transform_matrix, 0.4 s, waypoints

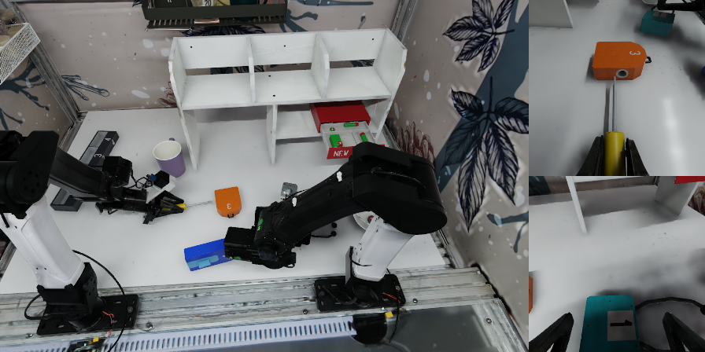R 191 -155 68, 83 -27 -49, -31 -95 1, 87. L 271 136 24, 11 -86 -49, -99 -13 1, 19. Camera -227 -69 712, 65 -5 -76, -8 -100 -1
right matrix: 0.472 -0.307 0.826 0.191 -0.141 -0.952 -0.273 -0.155 0.870 0.012 -0.493 0.068; gripper: 0.087
left matrix: 0.073 -0.992 0.106 0.271 -0.489 -0.128 -0.863 0.136 0.869 0.011 -0.494 0.024; gripper: 0.019

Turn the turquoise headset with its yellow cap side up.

right matrix: 0.486 -0.280 0.828 0.202 -0.131 -0.960 -0.248 -0.151 0.864 0.012 -0.504 0.033; gripper: 0.088
left matrix: 0.071 -0.992 0.108 0.271 -0.489 -0.129 -0.863 0.136 0.869 0.008 -0.494 0.023; gripper: 0.000
